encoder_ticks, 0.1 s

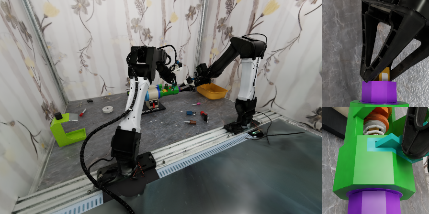R joints 0 101 49 8 -53 -90, 397 -166 103, 43 80 -42, 69 1 72, 27. L joints -38 134 128 -52 31 42, 399 -110 148, 4 -66 -75, -100 -2 -4, 29. Camera -328 326 430, 80 -37 -48, -42 -91 0
2050,3192,2610,2140,1450,1027,27,1620,3577,3505,1454,2400,2525,29

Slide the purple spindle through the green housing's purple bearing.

2043,3190,2610,2130,1440,1023,28,1626,3575,3508,1438,2408,2529,28
